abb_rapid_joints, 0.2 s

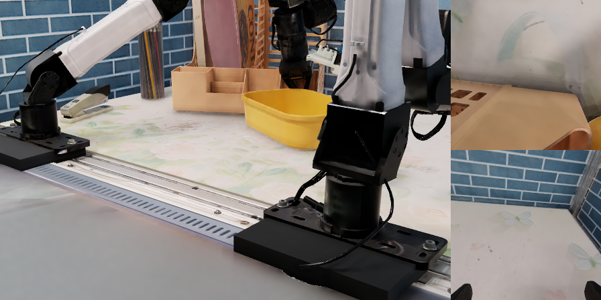R joints -2 88 13 65 4 -8, 367 -331 123, 98 -11 -19, -8 -99 15, 94. L joints -25 149 138 -64 -5 38, 514 77 45, 27 -5 -96, -86 -46 -22, 9. Camera -539 -562 296, 74 60 -30, 63 -78 0
T_ROB_R: MoveAbsJ [-1.9,88.2,12.6,65.1,4.1,-7.7], vmax, fine, tool0;
T_ROB_R: g_MoveTo 93.6;
T_ROB_L: MoveAbsJ [-25.0,148.9,138.0,-63.6,-4.5,38.0], vmax, fine, tool0;
T_ROB_L: g_MoveTo 9.4;

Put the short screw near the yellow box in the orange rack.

T_ROB_L: MoveAbsJ [-24.9,148.4,139.2,-65.1,-4.4,38.4], vmax, fine, tool0;
T_ROB_L: g_MoveTo 23.3;
